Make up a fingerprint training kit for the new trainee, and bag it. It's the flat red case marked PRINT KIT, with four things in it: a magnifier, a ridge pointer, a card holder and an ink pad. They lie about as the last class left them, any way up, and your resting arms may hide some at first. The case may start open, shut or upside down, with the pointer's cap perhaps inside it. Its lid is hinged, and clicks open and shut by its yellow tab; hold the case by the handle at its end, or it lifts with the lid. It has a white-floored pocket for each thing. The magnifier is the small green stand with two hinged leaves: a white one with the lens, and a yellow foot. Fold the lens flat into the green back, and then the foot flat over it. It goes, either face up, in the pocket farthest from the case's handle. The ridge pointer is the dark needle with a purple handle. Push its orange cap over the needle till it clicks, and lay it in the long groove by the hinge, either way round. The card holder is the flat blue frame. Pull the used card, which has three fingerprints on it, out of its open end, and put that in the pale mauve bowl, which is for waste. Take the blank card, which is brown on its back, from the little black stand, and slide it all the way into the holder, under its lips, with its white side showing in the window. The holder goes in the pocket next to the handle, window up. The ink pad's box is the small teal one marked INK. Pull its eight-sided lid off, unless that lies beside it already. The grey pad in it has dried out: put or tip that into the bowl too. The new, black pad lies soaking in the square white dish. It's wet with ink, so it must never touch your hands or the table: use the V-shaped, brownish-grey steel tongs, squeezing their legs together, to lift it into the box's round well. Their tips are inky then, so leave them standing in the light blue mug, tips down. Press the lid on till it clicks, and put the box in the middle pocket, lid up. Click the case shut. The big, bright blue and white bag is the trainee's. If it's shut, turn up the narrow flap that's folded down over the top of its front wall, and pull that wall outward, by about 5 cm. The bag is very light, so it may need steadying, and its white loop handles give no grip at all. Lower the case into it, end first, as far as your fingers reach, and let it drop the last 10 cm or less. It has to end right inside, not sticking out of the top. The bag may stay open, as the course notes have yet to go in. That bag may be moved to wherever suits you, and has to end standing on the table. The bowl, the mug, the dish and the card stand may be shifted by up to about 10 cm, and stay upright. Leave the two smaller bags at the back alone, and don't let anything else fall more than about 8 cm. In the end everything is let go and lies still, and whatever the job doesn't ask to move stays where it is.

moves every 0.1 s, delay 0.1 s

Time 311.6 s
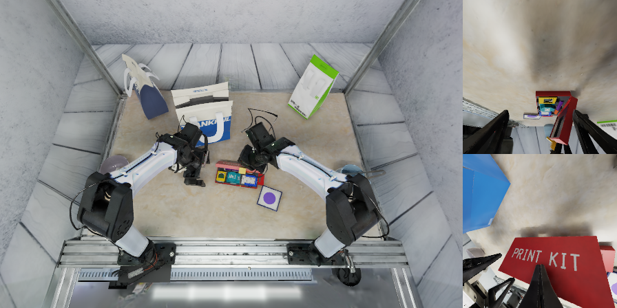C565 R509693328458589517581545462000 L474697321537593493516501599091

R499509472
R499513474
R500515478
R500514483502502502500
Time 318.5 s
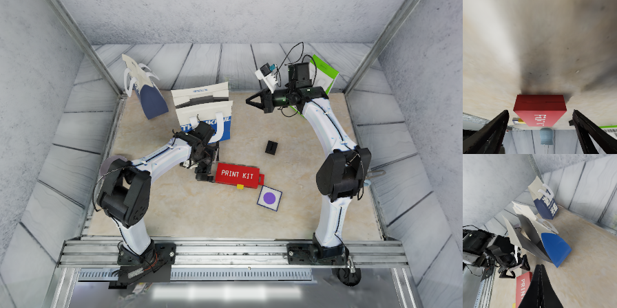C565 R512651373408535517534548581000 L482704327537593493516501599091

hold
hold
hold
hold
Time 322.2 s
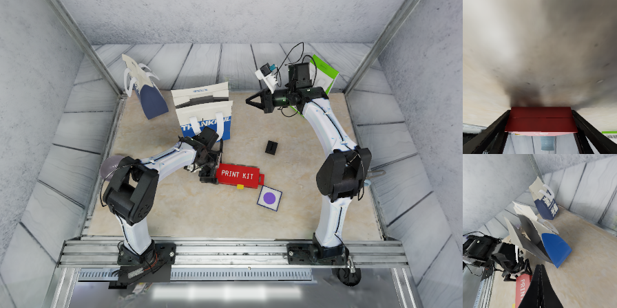C565 R512651373408535517533548581000 L485710326537593493516501599082

L500499500500501500460
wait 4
L500494500
L500489500
L500483499
L500479499
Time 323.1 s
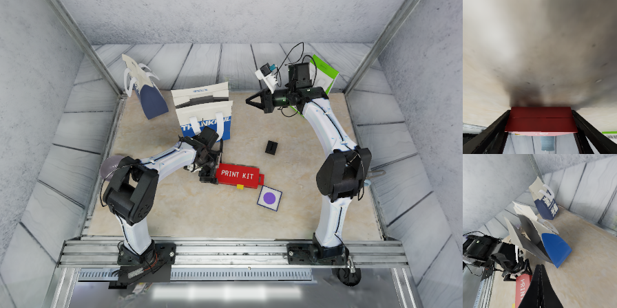C565 R512651373408535517533548581000 L485710326536593493516501599082

L501473496
L502468493
L503463490
L505458488502500496490
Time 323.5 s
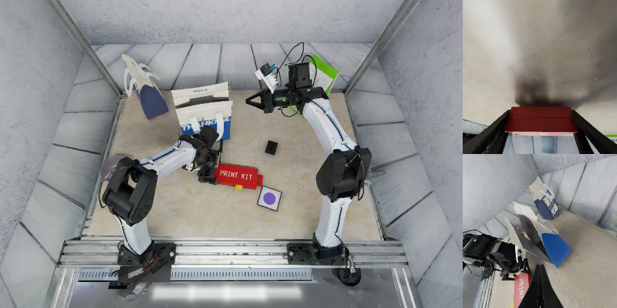C565 R512651373408535517533548581000 L483708325532594491516504599082

L508461495503500494490
L511466501504499492490
L512472506505499492490
L513474508505499491490
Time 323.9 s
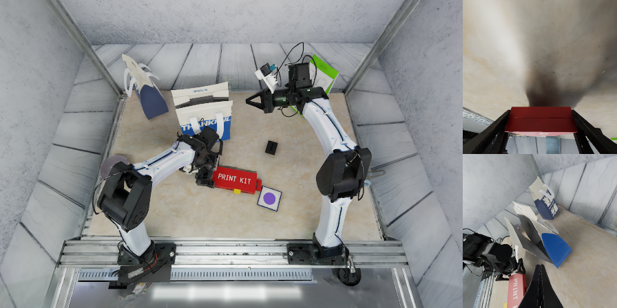C565 R512651373408535517533548581000 L482704320529595488517507598082

L514474509506498491490
L514474509506498491490
L514475509505499491490
L513481508504499492490
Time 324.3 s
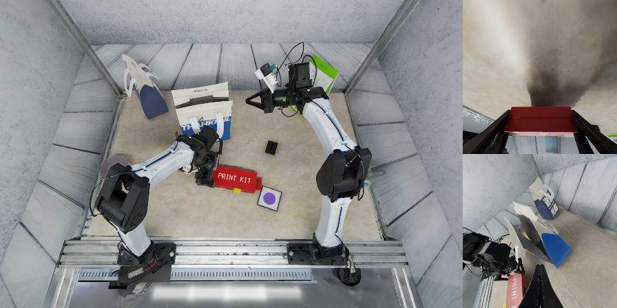C565 R512651373408535517533548581000 L482701321530595491517504599082

L509490504502500494490
L505499500499500497490
L502502499
L500503498
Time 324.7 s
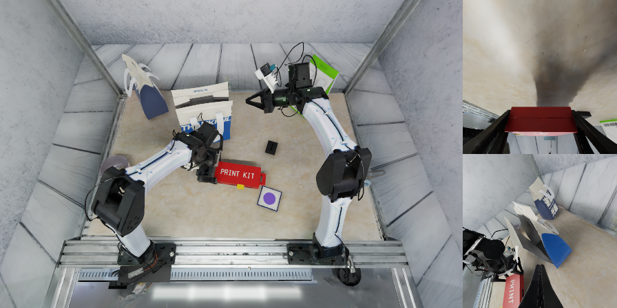C565 R512651373408535517533548581000 L485697323536593494516500599082

L499503499
L499503499
L499503499
L488484495507501504490
L478465491514503507490
L468446488521504511490
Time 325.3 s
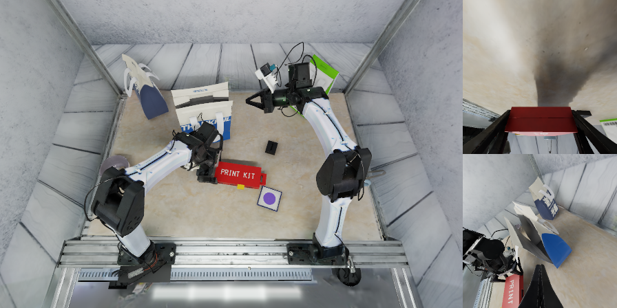C565 R512651373408535517533548581000 L485695322536593495517499599082

L462437487525505513490
L459439490525505516490
L457445494524504518490
L457443502524503520490
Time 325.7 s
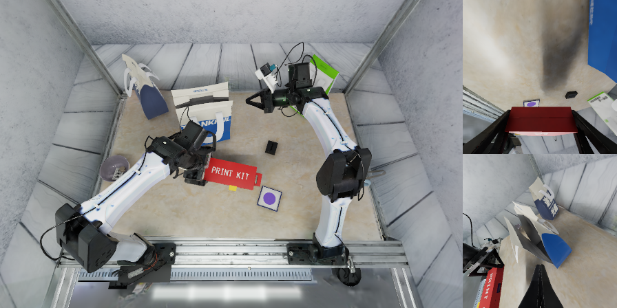C565 R512651373408535517533548581000 L478676318533594513521479596082

L459435509526503519490
L460426513528503518490
L459423514528503517490
L459424513528502518490
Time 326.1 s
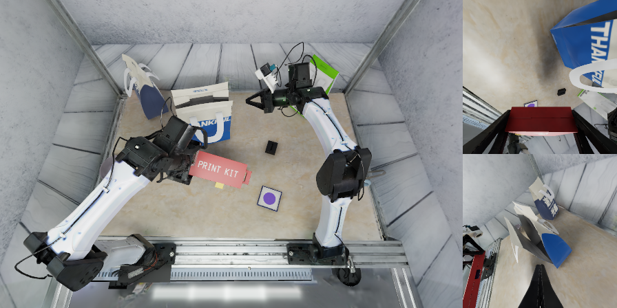C565 R512651373408535517533548581000 L467654317522591534530461587082

L458426514527502519490
L459429518528501519490
L459429524528500519490
L461432534529500519490
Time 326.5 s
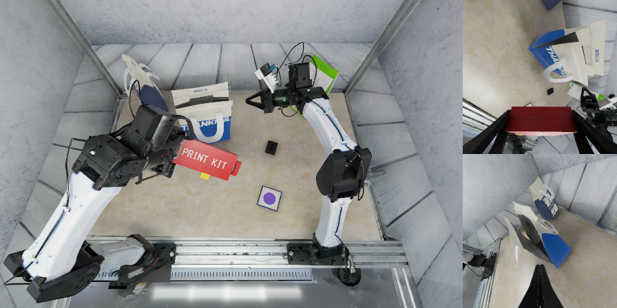C565 R512651373408535517533548581000 L460631318517583553541445573082

L462434543530499519490
L467441556530499519490
L472445565530499519490
L476442573532499517490
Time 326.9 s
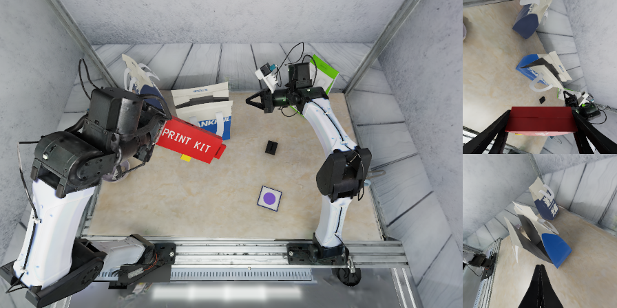C565 R512651373408535517533548581000 L451614326511571570551436557082

L478436577535500516490
L479434577537500514490
L480433574537500513490
L484446565533500510490
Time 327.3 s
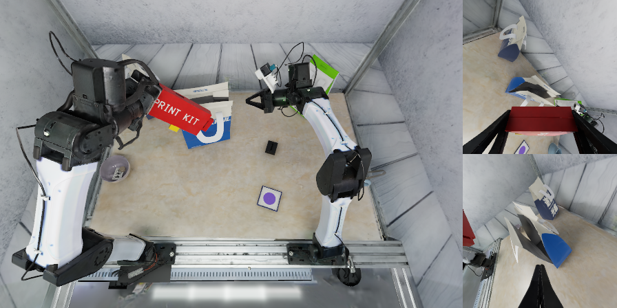C565 R512651373408535517533548581000 L446605342506558581561434543082

L487458556530499508490
L489471547527498506490
L489481543524497505490
L488475531522496503490
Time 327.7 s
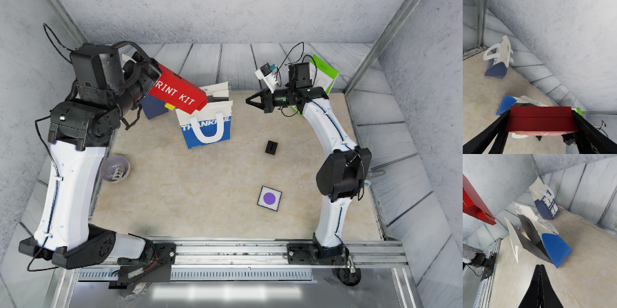C565 R512651373408535517533548581000 L444604358507545589570434529082

L488462520522495500490
L488453512522494499490
L489455510521494498490
L487459508519493499490
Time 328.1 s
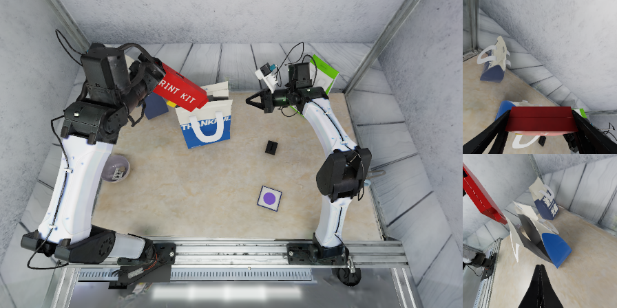C565 R512651373408535517533548581000 L444606363508542590572434524082

L487462507517493499490
L487464506516493499490
L489468506514494498490
L492473505512495498490
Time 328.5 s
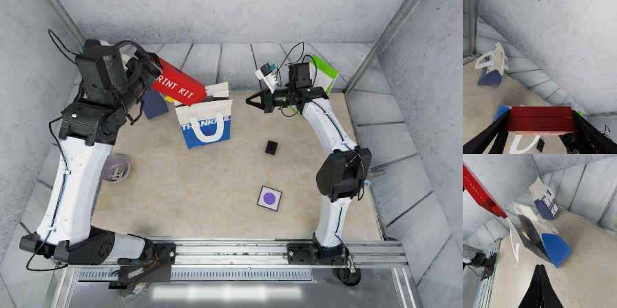C565 R512651373408535517533548581000 L442602363506537593571433522082

L496479505510497498490
L500486505507499499490
L501491504505500499490
L502495503
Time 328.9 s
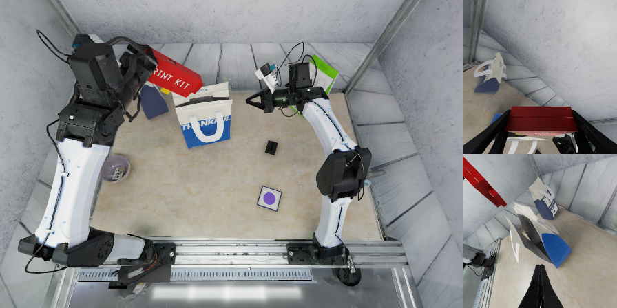C565 R512651373408535517533548581000 L441597364503529596570431519082

L502499502
L502501501
L502502500
L502503500
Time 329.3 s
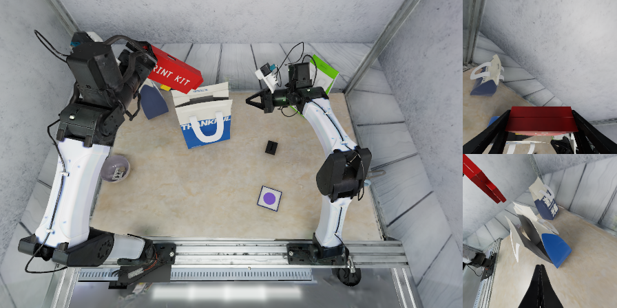C565 R512651373408535517533548581000 L441595365503527596569430517082

L502502500
L501502500
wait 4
L502508500
L504514500499500502490
L505520500
L504518501500500502490
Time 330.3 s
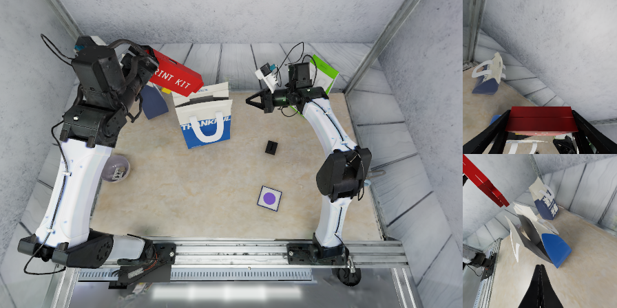C565 R512651373408535517533548581000 L441600365503529596570431519082

L505514500502499502490
L505509499504499502490
L506508500504499503490
L507508501504499504490
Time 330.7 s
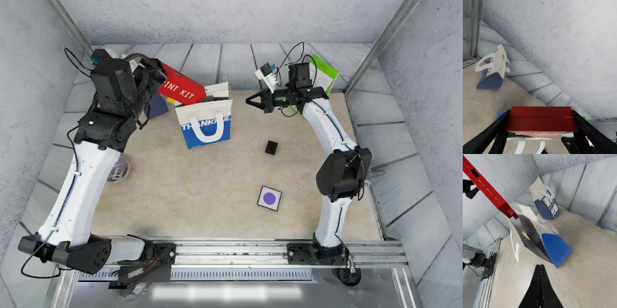C565 R512651373408535517533548581000 L443609366503533594572434521082

L515510504502499509490
L522514506499499513490
L527517509497499517490
L528525514495498519490
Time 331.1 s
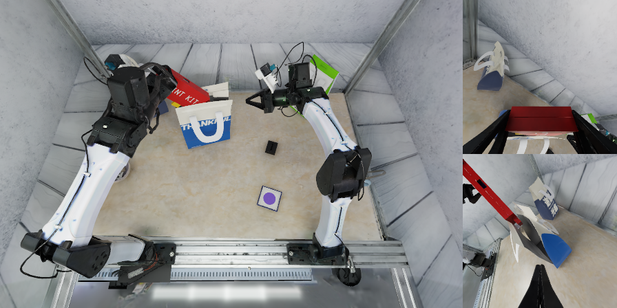C565 R512651373408535517533548581000 L449613365502533594578440519082

L526531517493497521490
L524529515493496522490
L519524511494496521490
L515522508495496521490
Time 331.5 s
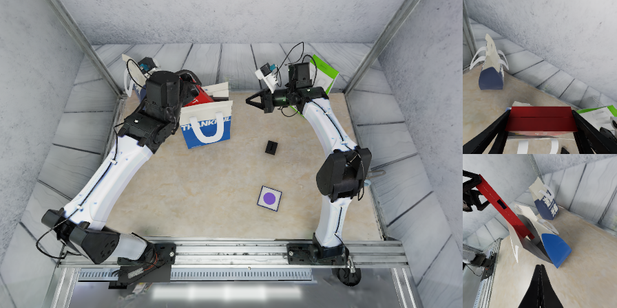C565 R512651373408535517533548581000 L460624369497539592588457521082

L511524506494496521490
L510527506493496522490
L510528506493497522490
L508526505493497520490
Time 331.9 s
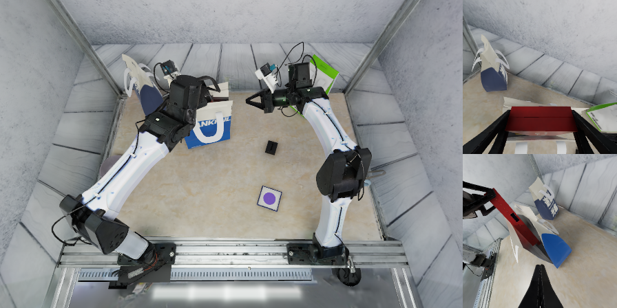C565 R512651373408535517533548581000 L466631370491542591594473522082

L505522503494497518490
L500514502495496514490
L498511502496496513490
L498510501496496513490
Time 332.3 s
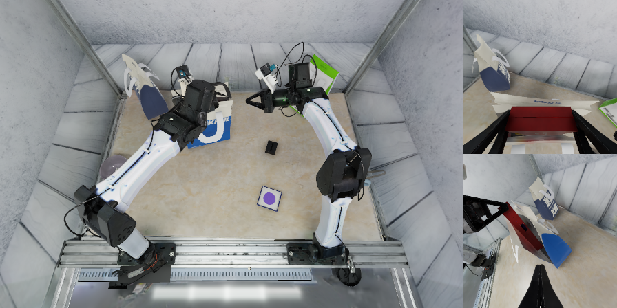C565 R512651373408535517533548581000 L470636371487544589596484521082

L499513501496497513490
L500515501495497513490
L500516501495497512490
L500516501495497512490
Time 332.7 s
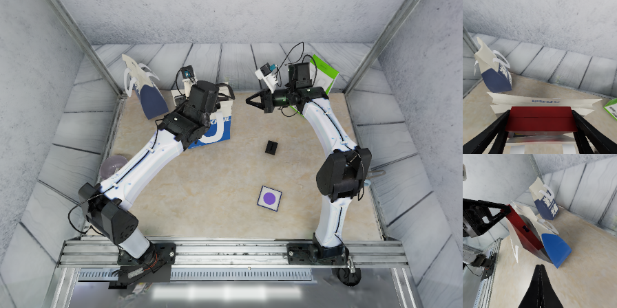C565 R512651373408535517533548581000 L471638372485544589597490521082

L499514501495497512490
L498511501496496511490
L496509500496496510490
L494508499497496509490
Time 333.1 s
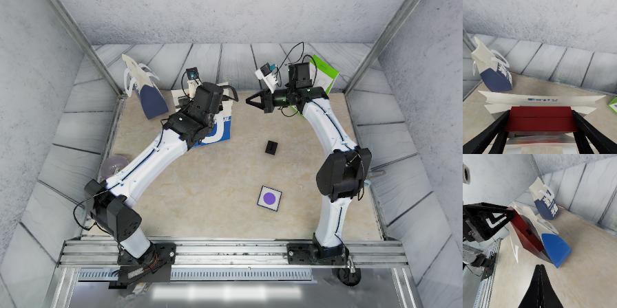C565 R512651373408535517533548581000 L473640372484544588598493521082

L493507499496496508490
L494507499496496508490
L494508499496496508490
L494508498497497507490
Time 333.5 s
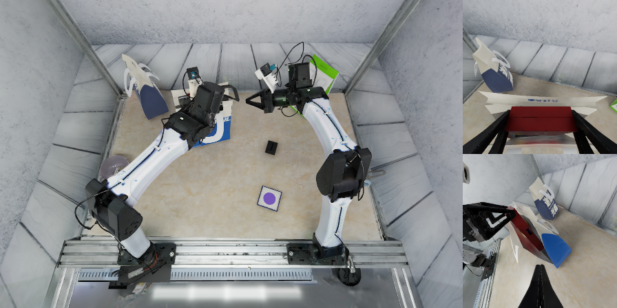C565 R512651373408535517533548581000 L472640373482544588597495522082

L495508498497498506490
L497506498498499504490
L498504499
L500503500
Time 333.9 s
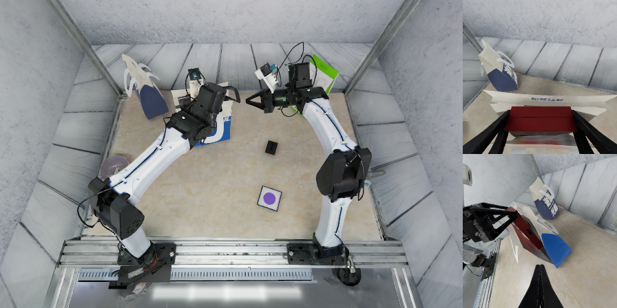C565 R512651373408535517533548581000 L471641372478545587597501524082

hold
hold
hold
L501501500500500500514
L501501500500500500510
